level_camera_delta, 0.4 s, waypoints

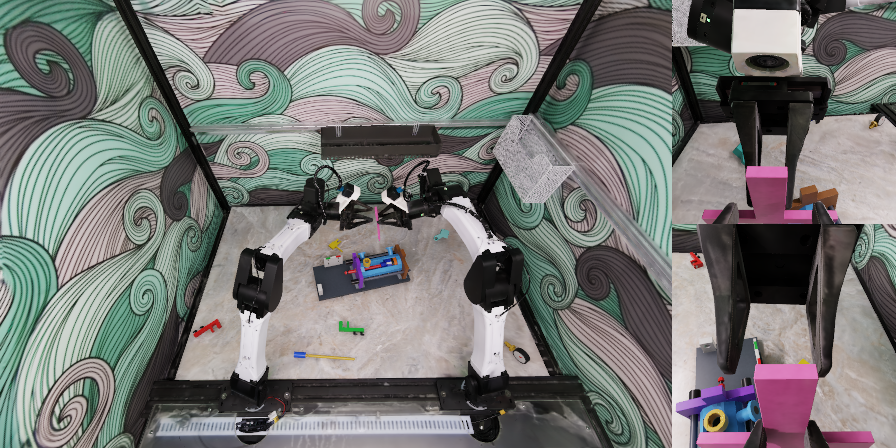R 129 661 568, -89 45 6, 4 -6 100, 21. L 87 635 564, 100 8 -5, -5 2 -100, 42. Camera 905, -2 77 64, 100 2 0

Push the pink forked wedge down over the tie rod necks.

R500499500500500500479 L515494504503498499499
